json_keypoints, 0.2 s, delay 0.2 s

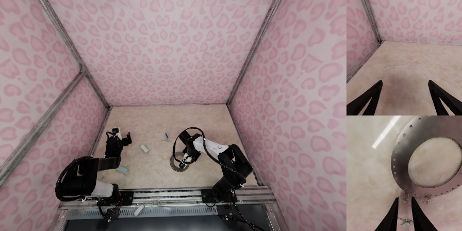R 222 -159 30, 0 -1 -100, 66 75 -1, 25. L 380 321 99, 94 10 -32, 11 -99 3, 92. Camera -101 -45 888, 63 0 -77, -2 -100 -1
{"right": {"points": [222.7, -158.6, 149.8, 207.7, -176.5, 29.9, 237.3, -142.5, 29.6]}, "left": {"points": [267.1, 310.0, 137.4, 386.4, 265.8, 100.6, 374.2, 377.1, 97.8]}}

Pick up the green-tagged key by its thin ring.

{"right": {"points": [220.2, -159.0, 143.7, 204.9, -177.6, 24.0, 234.1, -143.2, 23.4]}, "left": {"points": [267.2, 310.0, 137.5, 386.5, 265.8, 100.7, 374.2, 377.1, 97.8]}}
